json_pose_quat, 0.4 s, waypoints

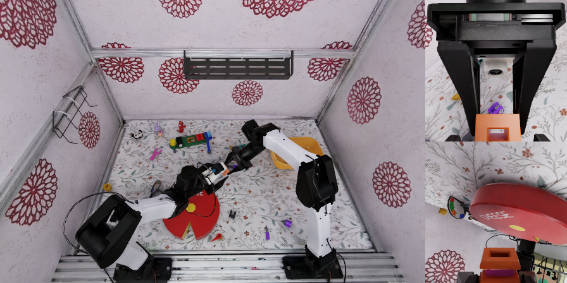R 336 -8 145, -24 71 -67, -78 -55 -30, 32. L 314 20 155, 61 -75 -27, -79 -53 -30, 54. Camera -129 61 885, 64 -1 -77, -1 -100 0
{"right": {"position": [0.336, -0.008, 0.145], "rotation": [0.301, -0.836, 0.367, 0.276], "gripper": 0.032}, "left": {"position": [0.314, 0.020, 0.155], "rotation": [0.170, 0.655, -0.451, 0.581], "gripper": 0.054}}

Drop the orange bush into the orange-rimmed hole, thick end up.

{"right": {"position": [0.336, -0.008, 0.147], "rotation": [0.304, -0.837, 0.365, 0.272], "gripper": 0.020}, "left": {"position": [0.314, 0.021, 0.155], "rotation": [0.173, 0.655, -0.448, 0.584], "gripper": 0.020}}
